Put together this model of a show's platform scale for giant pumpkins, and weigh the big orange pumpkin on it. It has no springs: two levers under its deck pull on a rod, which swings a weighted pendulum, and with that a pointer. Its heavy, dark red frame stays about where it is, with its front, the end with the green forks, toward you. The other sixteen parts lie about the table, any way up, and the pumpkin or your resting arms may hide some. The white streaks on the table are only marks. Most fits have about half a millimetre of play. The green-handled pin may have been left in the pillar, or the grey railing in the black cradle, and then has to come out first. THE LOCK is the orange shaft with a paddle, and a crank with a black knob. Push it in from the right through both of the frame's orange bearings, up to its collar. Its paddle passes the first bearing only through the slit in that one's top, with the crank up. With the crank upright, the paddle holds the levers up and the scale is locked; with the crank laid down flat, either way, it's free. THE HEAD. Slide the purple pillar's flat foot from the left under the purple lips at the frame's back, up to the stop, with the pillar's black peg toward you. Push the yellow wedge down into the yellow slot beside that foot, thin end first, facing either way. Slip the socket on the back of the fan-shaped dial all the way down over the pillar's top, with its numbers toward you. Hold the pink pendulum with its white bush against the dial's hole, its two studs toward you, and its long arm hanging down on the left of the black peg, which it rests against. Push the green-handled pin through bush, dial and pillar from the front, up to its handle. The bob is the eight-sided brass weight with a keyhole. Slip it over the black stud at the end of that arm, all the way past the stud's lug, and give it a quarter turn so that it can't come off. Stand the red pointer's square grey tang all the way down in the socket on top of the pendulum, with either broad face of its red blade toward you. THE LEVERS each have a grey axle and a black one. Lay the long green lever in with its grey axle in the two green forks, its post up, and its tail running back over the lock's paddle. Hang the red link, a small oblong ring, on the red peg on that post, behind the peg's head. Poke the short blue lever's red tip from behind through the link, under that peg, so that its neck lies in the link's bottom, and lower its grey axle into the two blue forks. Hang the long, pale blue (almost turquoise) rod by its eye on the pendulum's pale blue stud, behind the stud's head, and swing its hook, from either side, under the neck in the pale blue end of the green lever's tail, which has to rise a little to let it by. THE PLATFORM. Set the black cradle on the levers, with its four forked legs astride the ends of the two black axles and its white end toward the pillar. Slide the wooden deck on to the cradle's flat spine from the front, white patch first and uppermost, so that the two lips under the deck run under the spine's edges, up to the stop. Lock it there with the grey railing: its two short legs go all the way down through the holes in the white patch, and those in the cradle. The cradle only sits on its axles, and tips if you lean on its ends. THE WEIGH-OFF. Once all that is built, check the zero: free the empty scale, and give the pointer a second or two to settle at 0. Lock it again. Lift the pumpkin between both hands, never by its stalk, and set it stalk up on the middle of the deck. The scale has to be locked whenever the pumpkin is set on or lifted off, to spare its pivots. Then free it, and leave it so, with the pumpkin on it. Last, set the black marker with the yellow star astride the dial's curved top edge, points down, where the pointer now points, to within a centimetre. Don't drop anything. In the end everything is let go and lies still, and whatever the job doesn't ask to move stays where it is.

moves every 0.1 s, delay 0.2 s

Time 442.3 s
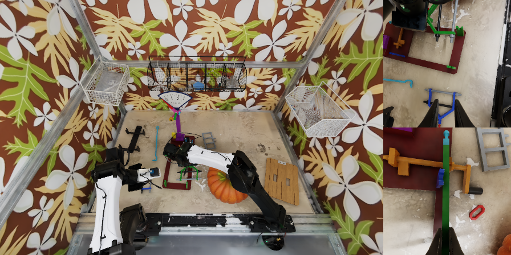C551 R501708354518586547598481497008 L455679317547584528516523404020

R441482503512500523492
R440483503510499524492
R439483502509498525492
R438484502508497526492
R438485503508497526493
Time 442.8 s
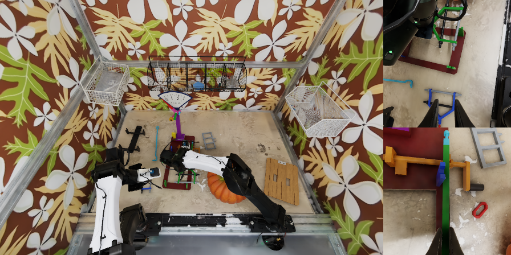C551 R500710353523582552597478491008 L455679317547584528516523404020

R439486504507496526493
R439488505507496526493
R439486505506495526493
R439485505506495527493
R439485505506495527493
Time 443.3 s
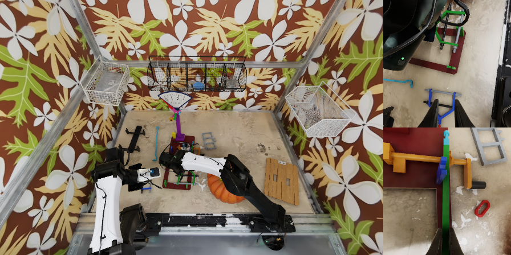C551 R500712353524581553597477490008 L455679317547584528516523404020

R439484505506495527493
R439484505506495527493
R439484505506495527493
R440484506507496526493
R441484506507496526493
R441484506507496526493
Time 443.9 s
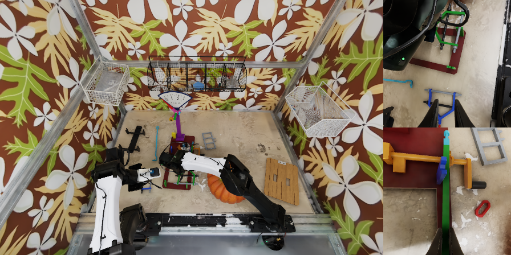C551 R500712353524581553597477490008 L455679317547584528516523404020

R442484507507496526493
R442484507507496526493
R442484507507495526493
R442484506507495526493
R442484507507496526493
R442484507507496526493
R442484507507496526493
R442484506507495526493
R500500500500500500493
hold
R498500500
R496500500
R498496501
R500492502
R500487502
R500482501
R501474501
R501465501
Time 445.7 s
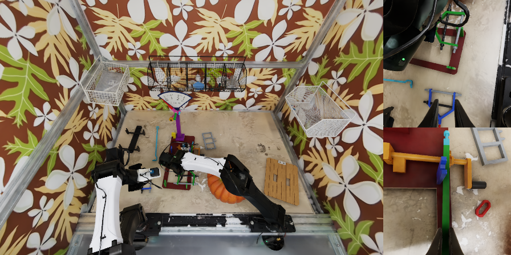C551 R500712353524581553597477490008 L455679317547584528516523404020

R501460502
R501456505502501503493
R501460511505503505493
R501466514506503506493
R500472515506503506493
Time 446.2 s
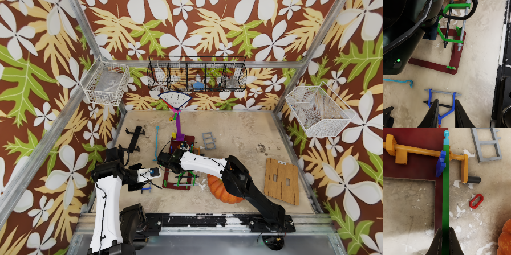C551 R500707349526583549596473494008 L455679317547584528516523404020

R500473515507503506493
R499472515507503507493
R498472516507503507493
R498474515507503507493
R498479513506502505493
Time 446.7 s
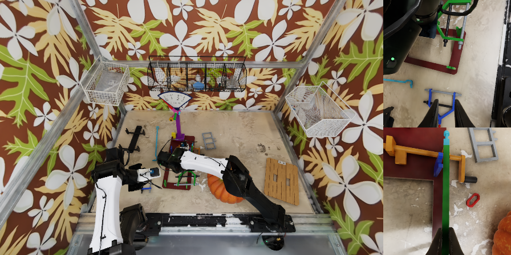C551 R500705349526583549596474494008 L455679317547584528516523404020

R500488510505502503493
R501497508503502501493
R501503504
R500504502
R499504500
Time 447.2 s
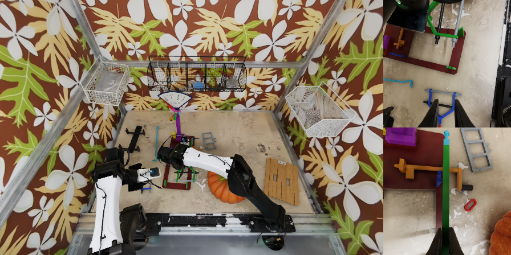C551 R500699352523582552597479491008 L455679317547584528516523404020

R499504500
R499504499
R500504499
R500505499
R500505499
